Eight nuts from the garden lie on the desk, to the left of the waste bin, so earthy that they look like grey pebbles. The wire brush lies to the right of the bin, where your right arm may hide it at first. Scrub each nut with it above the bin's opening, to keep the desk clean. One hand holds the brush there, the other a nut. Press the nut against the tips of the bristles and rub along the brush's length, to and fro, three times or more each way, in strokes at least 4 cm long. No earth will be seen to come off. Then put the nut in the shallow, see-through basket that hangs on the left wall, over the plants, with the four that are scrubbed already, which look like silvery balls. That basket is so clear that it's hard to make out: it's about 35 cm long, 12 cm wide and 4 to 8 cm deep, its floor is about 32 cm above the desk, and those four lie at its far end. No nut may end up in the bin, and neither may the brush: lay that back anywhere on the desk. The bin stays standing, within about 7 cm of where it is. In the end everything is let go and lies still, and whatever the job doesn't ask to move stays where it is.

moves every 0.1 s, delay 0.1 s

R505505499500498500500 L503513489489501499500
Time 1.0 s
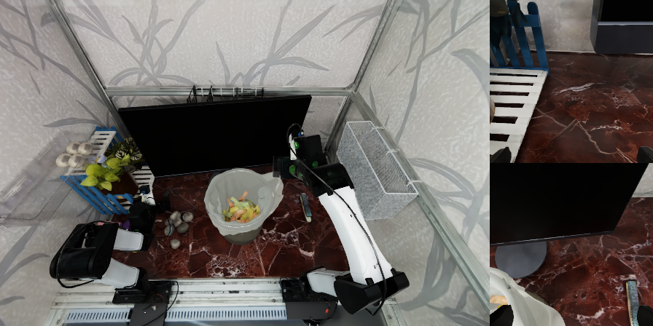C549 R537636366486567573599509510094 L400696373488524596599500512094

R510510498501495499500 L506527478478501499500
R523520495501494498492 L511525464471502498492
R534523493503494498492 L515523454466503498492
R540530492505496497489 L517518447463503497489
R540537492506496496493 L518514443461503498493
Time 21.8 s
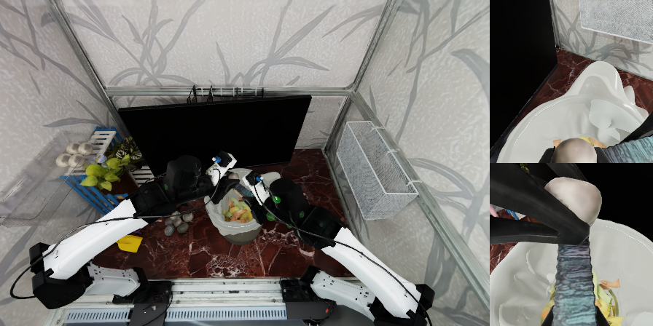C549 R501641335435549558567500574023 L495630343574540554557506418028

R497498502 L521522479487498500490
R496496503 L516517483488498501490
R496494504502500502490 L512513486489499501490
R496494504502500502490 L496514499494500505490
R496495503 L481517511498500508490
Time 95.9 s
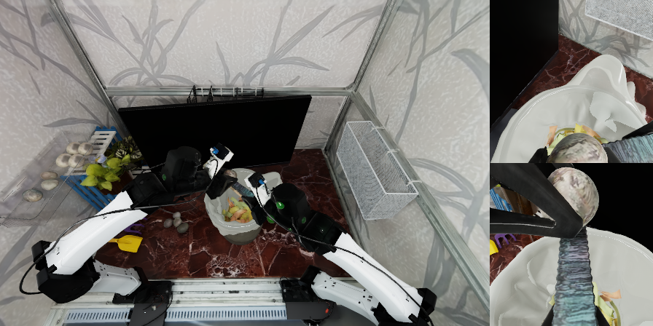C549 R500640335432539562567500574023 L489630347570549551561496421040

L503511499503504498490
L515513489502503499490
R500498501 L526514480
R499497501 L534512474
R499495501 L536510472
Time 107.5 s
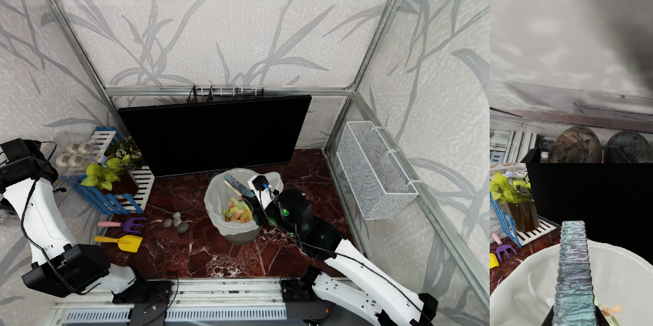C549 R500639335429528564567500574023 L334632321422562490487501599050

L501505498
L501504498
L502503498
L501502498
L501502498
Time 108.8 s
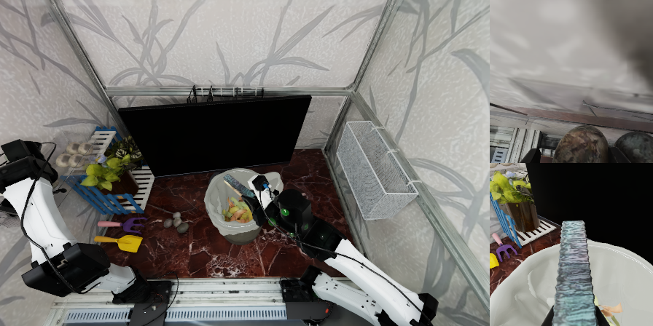C549 R500639335429528564567500574023 L334634320423563487486503599050

L535454508501514513500
L552465516504518514500
L564478519506519513500
L568499522506519510505
L566514526505517507505
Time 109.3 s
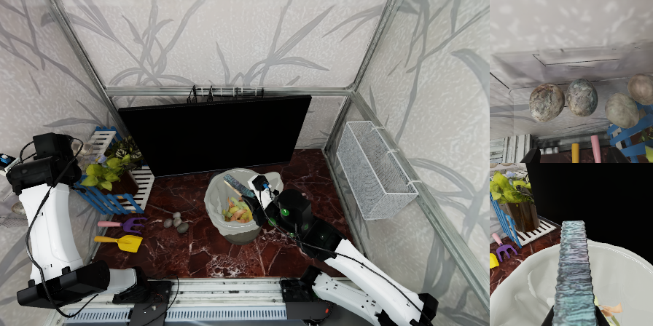C549 R500639335429528564567500574023 L353625330417554510514502599051

L564527527504516502505
L564532528504517498500
L563538522502518491500
L563543518500519487500
L562551512495520480505
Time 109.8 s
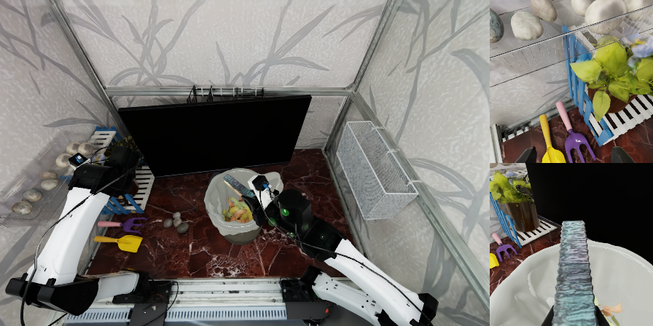C549 R500639335429528564567500574023 L385642343427558536547505588056

L564558510492522475505
L562562505488522471505
L562563502486523468500
L561564500483524468500
L561564499481525469500
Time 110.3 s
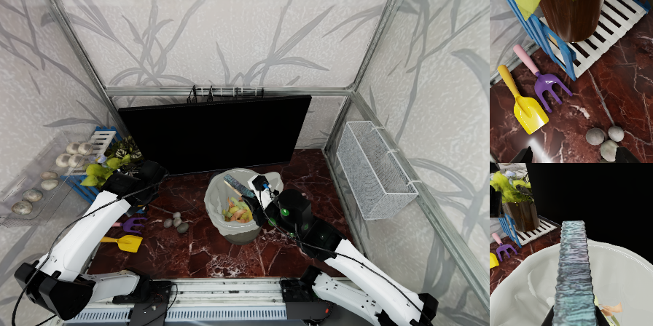C549 R500639335429528564567500574023 L404666344454581535567506574062

L561564500481524472505
L560565502481523474505
L555562503483520479500
L551557504486517482500
L540543503490513487500
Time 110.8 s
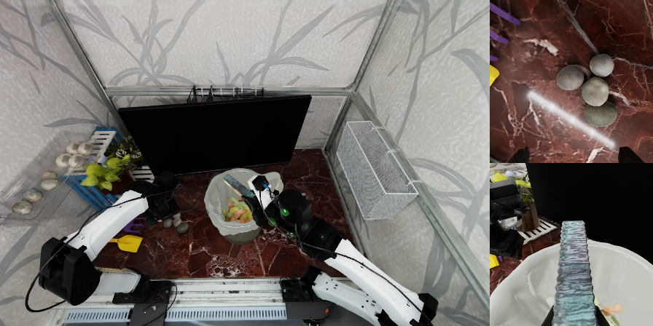C549 R500639335429528564567500574023 L421694341485598514583505555067

L530533502493510491500
L520517502497506494500
L513507503500504495500
L509500503502503496500
L507499502502502497500
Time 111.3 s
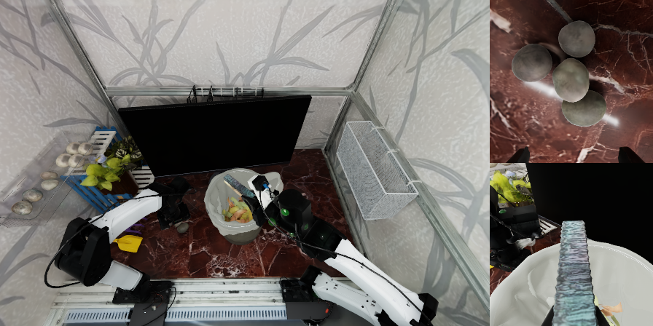C549 R500639335429528564567500574023 L429705340493600505588504548067

L506499501501502497500
L506499501501502498500
L504499501
L503499501
hold
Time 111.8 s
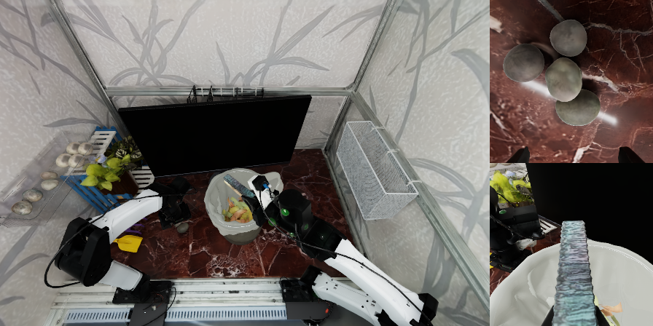C549 R500639335429528564567500574023 L430705341495600506589502546067

hold
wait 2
L500506501501494500500
L501513502502488500500
L501522502502482500500
L500527504503478500500
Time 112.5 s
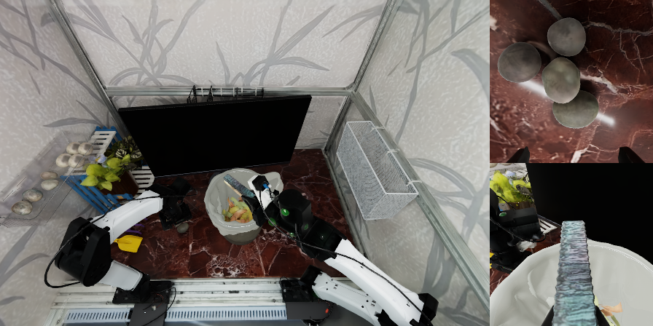C549 R500639335429528564567500574023 L431707341495600506587501550067

L499533505502481501500
L499537506502484501500
L499532506502489502500
L499526506502493502500
L499516508503495502500
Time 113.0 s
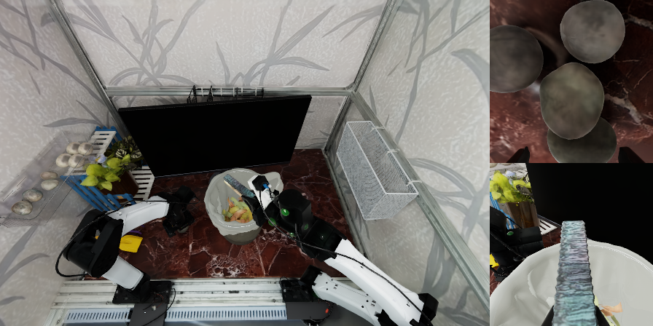C549 R500639335429528564567500574023 L431719339494600504578502563067

L499510508502496502500
L498506506501496502500
L497504503500497502500
L496503502500497502500
L496503502500497502500
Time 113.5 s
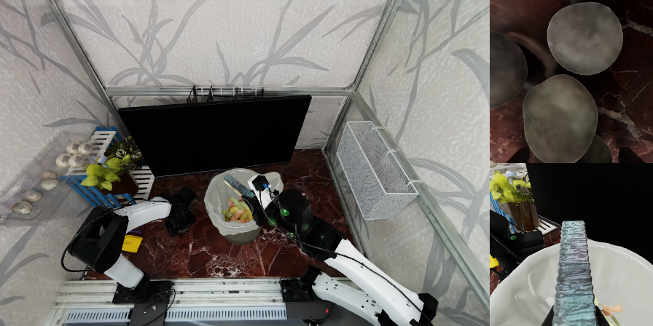C549 R500639335429528564567500574023 L431722341495600506577500564067

L496503502500497502500
L496502501500497502500
L497501501
hold
hold
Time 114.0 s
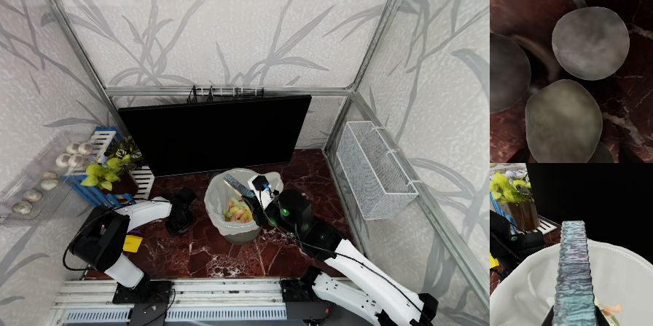C549 R500639335429528564567500574023 L431722341493600506575501566067

hold
hold
hold
L501500500500501500460
L501500501500501500460
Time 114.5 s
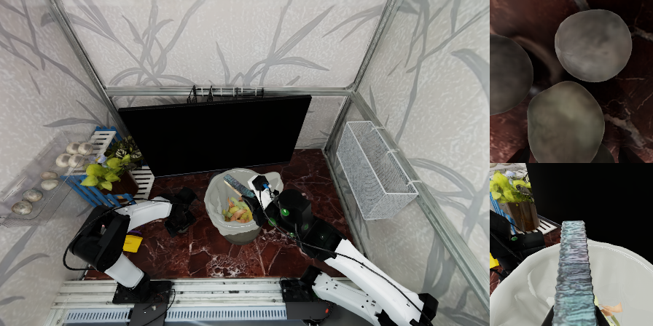C549 R500639335429528564567500574023 L431722341493600506575502566049

L500500500500500500460
L500500500500500500460
L500499501500500500460
L498488492500505503490
L495476484501510507490
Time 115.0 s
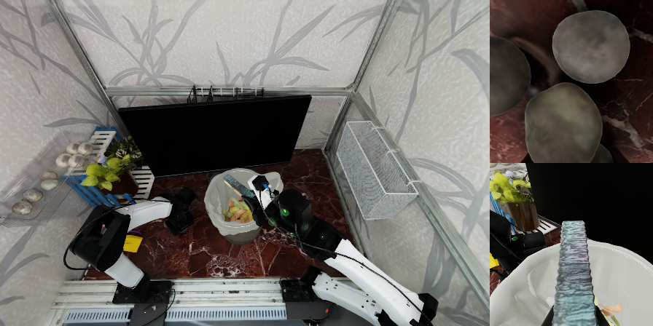C549 R500639335429528564567500574023 L431723341492600506575502566049

L489455482503521509490
L484438483505530509490
L473428492507539507490
L466425498506545506490
L460427503506548505490
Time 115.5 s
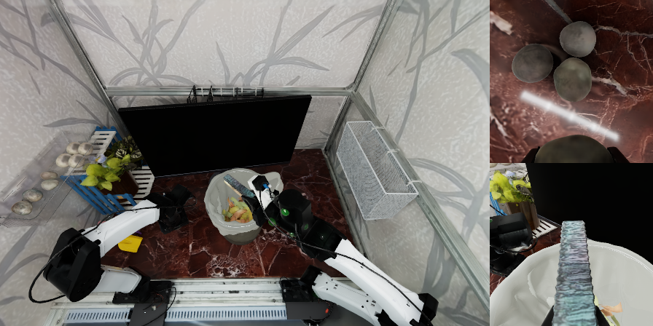C549 R500639335429528564567500574023 L426700339491598520592501539049

L460429504506550504490
L466431504507552501490
L472430505508553499490
L485427505511552496490
L496425506514551494490
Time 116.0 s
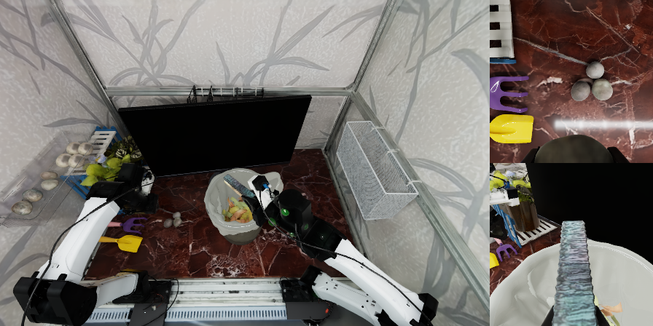C549 R500639335429528564567500574023 L408673344499594533600502498049

L519426505516548492490
L535428505518544490490
L556434502519537488490
L567439501519530487490
L579448499518523486490
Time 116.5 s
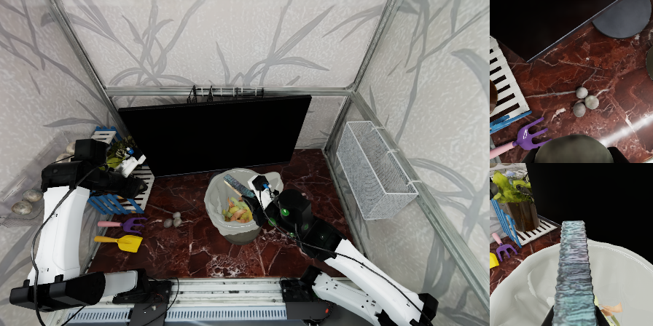C549 R500639335429528564567500574023 L412644349523584548589502454049

L581452500518518486490
L583455500518512484490
L582452501520508483490
L582450502520506482490
L581449503520505481490
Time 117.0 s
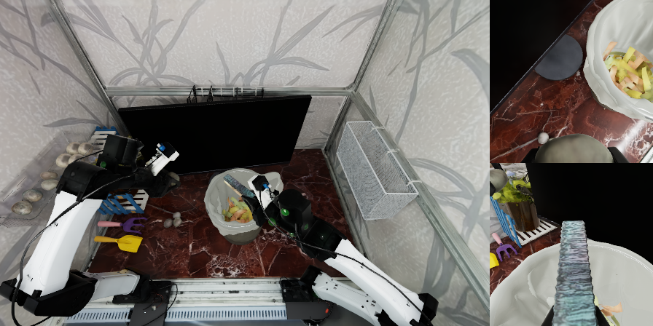C549 R500639335429528564567500574023 L446632345547573550572501431049

L582450504519506480490
L585452505518507479490
L580458506516506480490
L575461505515506480490
L558471507512504483490
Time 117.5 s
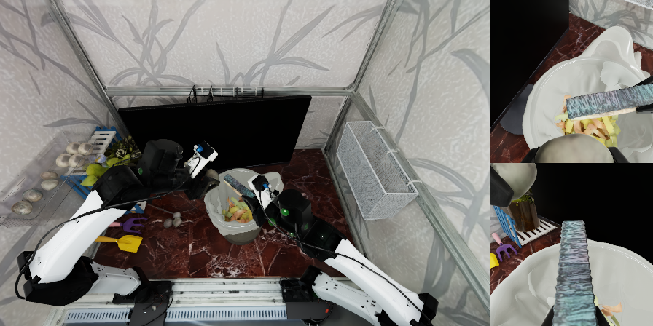C549 R500639335429528564567500574023 L479625342563559550561502421049

L544480508510503485490
L528491509507502488490
L519502507505501492490
L514499504504501493490
L511489502505502492490
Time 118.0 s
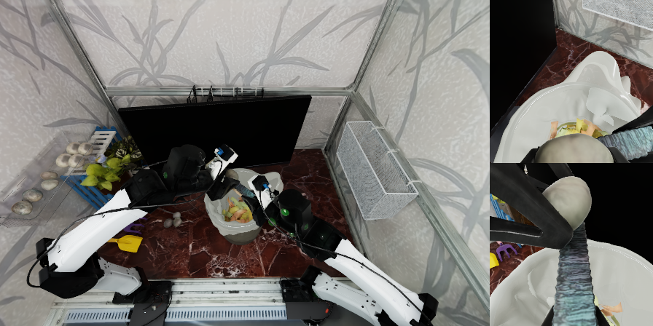C549 R500639335429528564567500574023 L492629344567554551559502419049

L509481501505502491490
L508481501505502492490
L507483500504502492490
L507483500504502493490
L506485500504502493490
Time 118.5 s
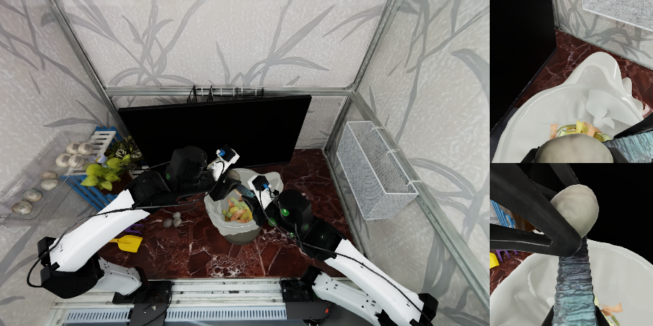C549 R500639335429528564567500574023 L493628345568552552559502419049

L504487499503501495490
L502490498502501496490
L501493497501501497490
L500495497
L499498498
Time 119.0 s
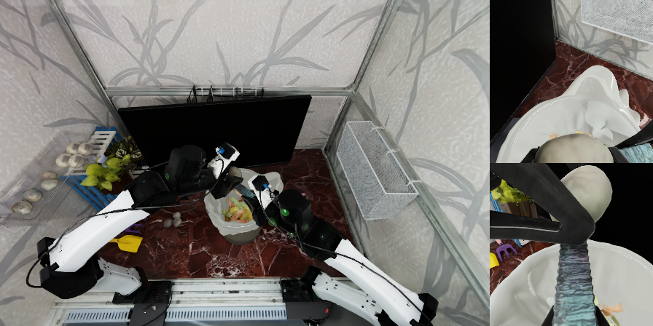C549 R500639335429528564567500574023 L494625345571546553559502419049

hold
L500502500
L500503500
L500503500
L500503500
L500502500
L500502500
hold
L500502501
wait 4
L493508505
L486514509
L485517510
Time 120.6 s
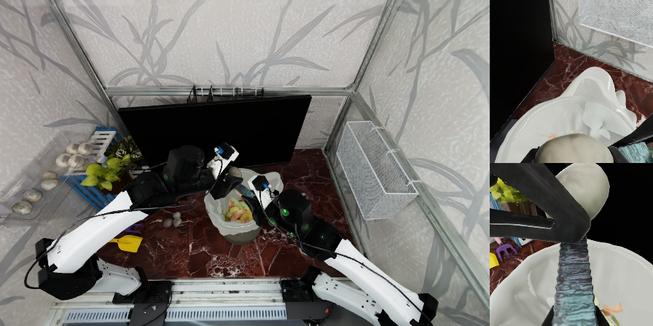C549 R500639335429528564567500574023 L493626345572547552558501419049

L485510510
L493503504505502497490
R499497500 L497507500505501498490
R499496501 L510510490504501499490
R499495501 L521512481503500501490
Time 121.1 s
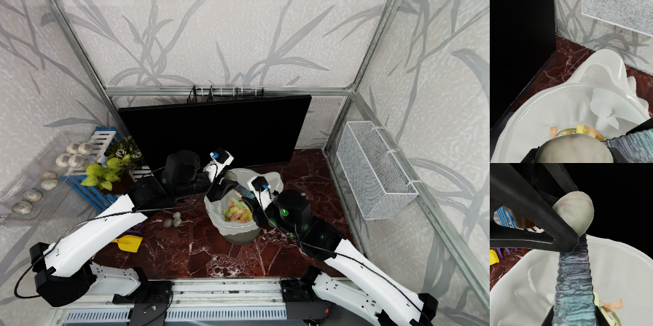C549 R500641335429531564567500574023 L490633346572546551558499419049

R499493501 L529510475
R498492501503500502490 L532508473
R498491501503500502490 L524506484
R499492501502500502490 L517506493498497501490
R499491502502500503490 L499507507498498501490
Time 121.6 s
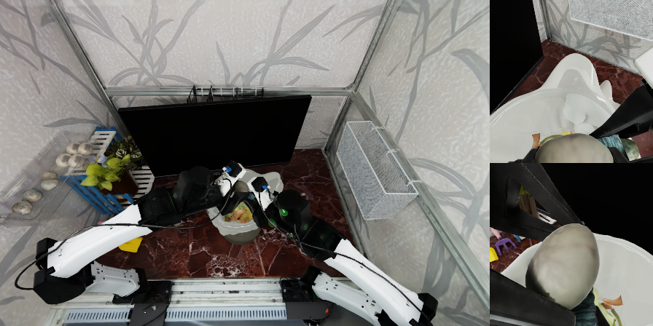C549 R500641335430531564567500574023 L499633337572544553558503418049

R498492501502500502490 L484509517
R498493500 L476510522
R499494499 L470511525499500503490
R501495498 L470512523499500505490
R502496498 L473513519499501506490
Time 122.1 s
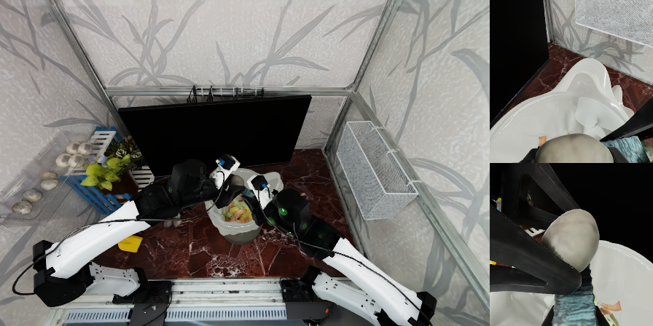C549 R500640336430529565568500573023 L495632343574542552558499419049

R502498498 L478512514499501506490
R502499497 L482511510499501506490
R502499497 L498513496499501506490
R502499498 L511514484499500506490
R501498498 L520514478499499506490
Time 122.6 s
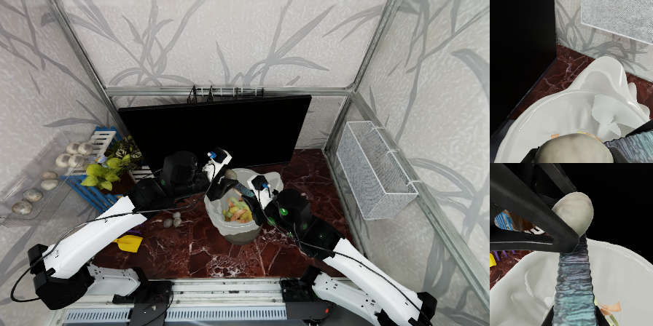C549 R500640336430529565568500573023 L490631347574542552558499418049

L524514474499499505490
R498498501 L524515477497499504490
R498498502 L523515481497498504490
R498498502 L517513488496498504490
R497497502 L513510492496499504490
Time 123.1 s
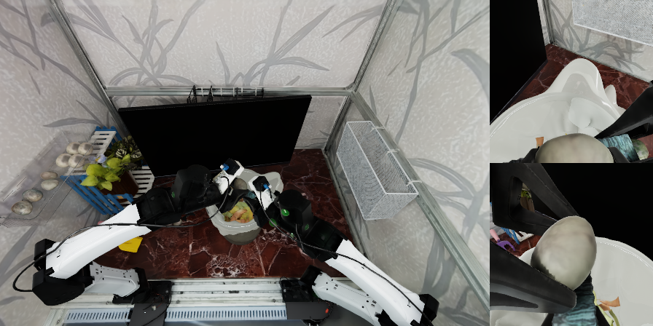C549 R501640335430530565568500573023 L500632338573542554559503419049

R498497502 L496512505496500504490
R498498501 L482515515497501504490
R498499501 L474516520497502504490
L469516524498501505490
R501498498 L469515523498500506490
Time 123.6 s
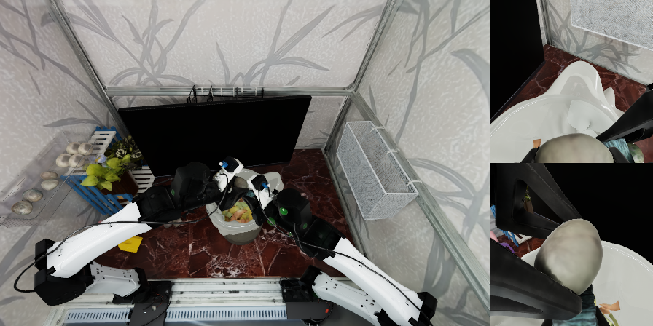C549 R500639336430529565568500573023 L497631341575541552558499418049

R502500498 L473516519498500507490
R502501498 L478515513498500507490
R502502498 L481513510499500508490
R502502498 L496515496499500507490
R502501499 L509517485499499507490
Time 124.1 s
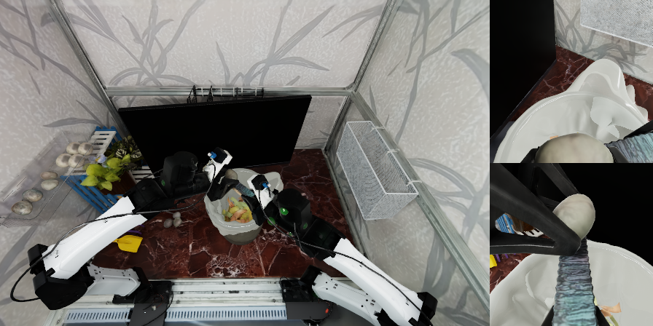C549 R500639336429528565568500574023 L491631347575541551557499418049

R501501499 L518517479499499507490
L523517475498499506490
R498501503 L524517477496499505490
R498501503 L523518480496499505490
R498500503 L517514487496499505490
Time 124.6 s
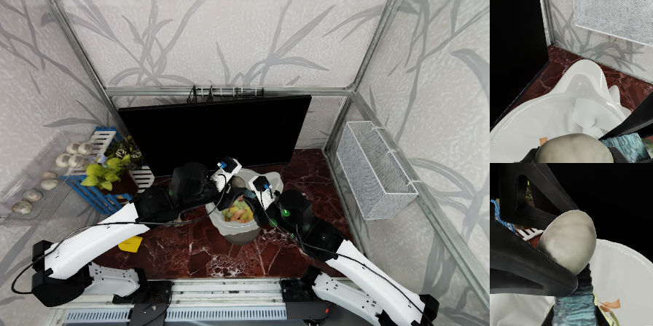C549 R501639335430530565568500574023 L498631340573541554558503419049

R498499503 L512512491496499504490
R498498502 L496513503496500504490
L482516514496501504490
L474516520496502505490
L469517523497501505490
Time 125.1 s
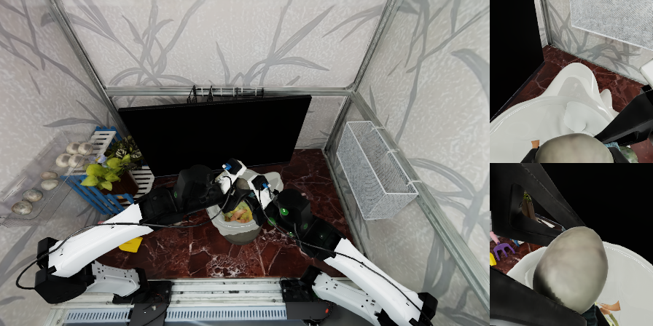C549 R500639336430529565568500573023 L499631339574541553558500419049

R502500498 L470516521498500506490
R503501497 L473517518498501507490
R503502498 L478515514498501507490
R502502498 L481514511498501507490
R502502498 L497515496498500507490
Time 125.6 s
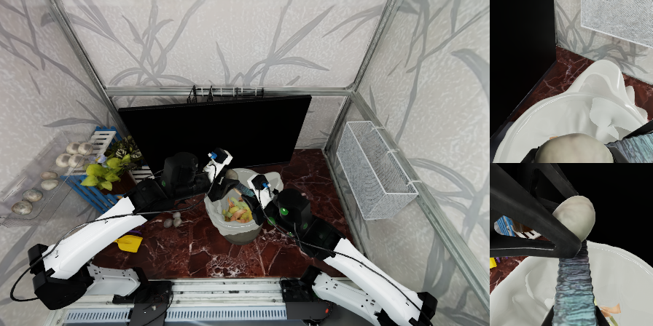C549 R500639336430528565568500573023 L491631347575541552557499418049

R501502499 L511517484499499507490
R501502499 L519517478499498507490
L524516474498499506490
R498501502 L523517477497499505490
R498501503 L522517481496499505490
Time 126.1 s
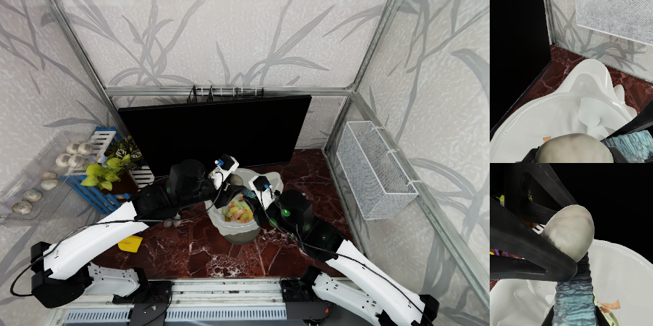C549 R501639335430529565568500574023 L496631341574541554558503418049

R497499503 L517514487496499504490
R497498503 L514511491496500504490
R497498503 L497513504496500504490
R498499502 L483515514496501504490
R498499501 L475516520496501504490
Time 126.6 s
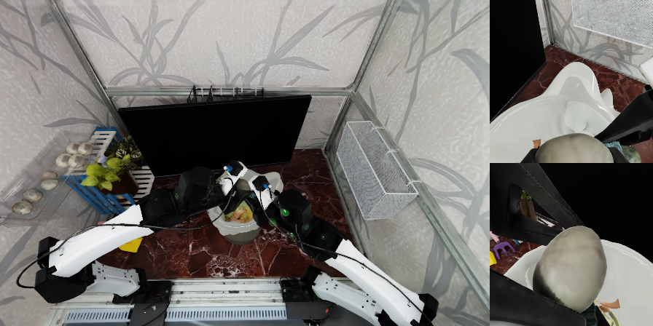C549 R500639336430529565568500573023 L500631339574542553558501419049

L469516523497501505490
L470516521498500506490
R502501498 L472517518498501507490
R502502498 L478515513498501507490
R502503498 L482513510498501507490
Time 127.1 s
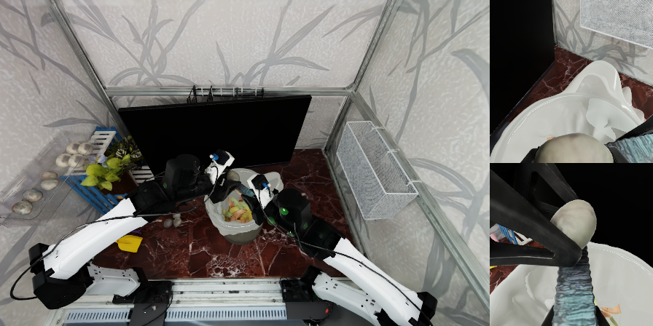C549 R500639336429528565568500573023 L492631346575541553558499419049

R502503499 L489499505498501507490
R502502499 L494484502499500507490
R502503499 L492470497499499506490
R500507501 L488462491500499505490
R499512502497500497490 L487475491500499504490
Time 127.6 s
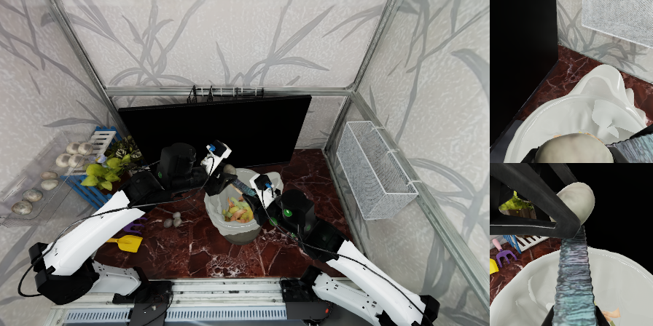C549 R500636335428524566568500574023 L489624348574544551558499418049

R499512502497500497490 L490490495500499504490
R500510501497500497490 L495507498499500505490
R499509500497500497490 L497508500499500505490
R500509500498500497490 L499504501500500503490
R500506500 L499502501
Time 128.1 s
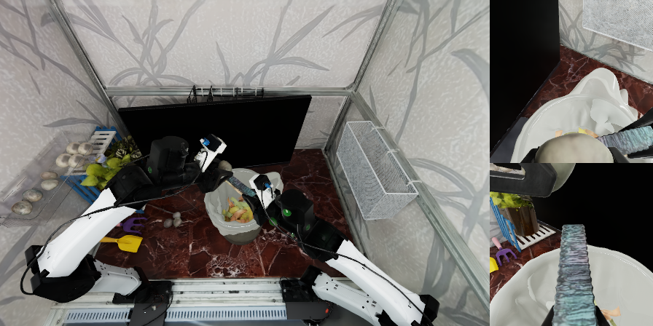C549 R500637335429526565568500574023 L486619346573546551558499419049

R501503500
R501502500 L500498501
L500497501
L500497501
L500497500
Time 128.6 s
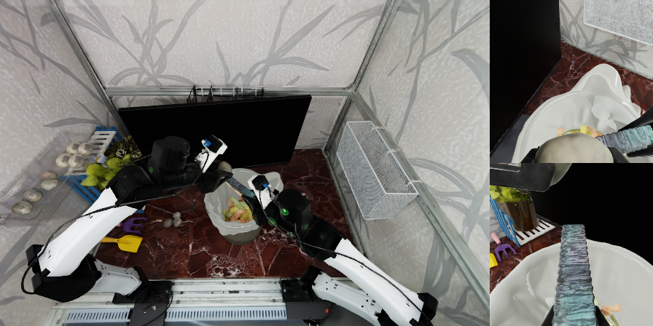C549 R500639336429528565568500574023 L486620346572547552558501419049

hold
hold
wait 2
L479501502499488501490
L458503503498477503490
L430502498497465503490
